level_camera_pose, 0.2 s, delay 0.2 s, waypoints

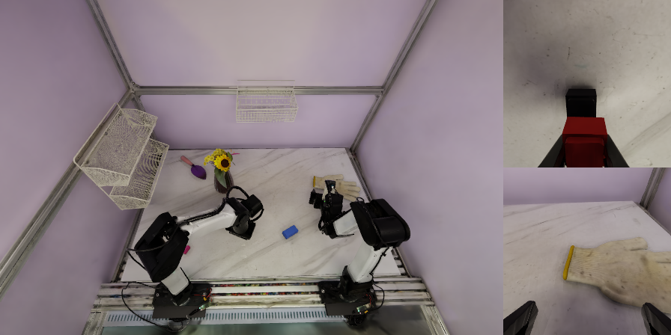R 353 830 536, 18 35 92, 98 -5 -17, 93. L -32 831 337, 4 99 12, 93 1 -38, 31. Camera 890, 1 77 64, 100 -1 0
R588708384518535592598495483093 L492708334504599512593501462031

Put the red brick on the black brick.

L492709335503599512593502462018
